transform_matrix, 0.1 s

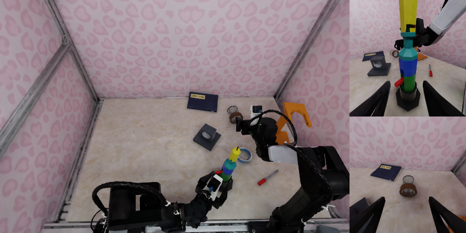R 471 -274 138, 95 10 -31, 10 -100 -2, 87. L 160 -89 150, 76 -65 -4, -65 -76 1, 65. Camera -108 85 871, 63 -1 -78, -1 -100 0
right matrix: 0.308 0.098 0.946 0.471 0.011 -0.995 0.099 -0.274 0.951 -0.020 -0.307 0.138; gripper: 0.087
left matrix: 0.037 -0.648 0.760 0.160 -0.020 -0.761 -0.648 -0.089 0.999 0.009 -0.041 0.150; gripper: 0.065

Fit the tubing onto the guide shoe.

right matrix: 0.278 0.082 0.957 0.478 0.021 -0.997 0.079 -0.274 0.960 -0.002 -0.279 0.134; gripper: 0.088
left matrix: 0.037 -0.648 0.761 0.160 -0.019 -0.761 -0.648 -0.089 0.999 0.010 -0.040 0.150; gripper: 0.066
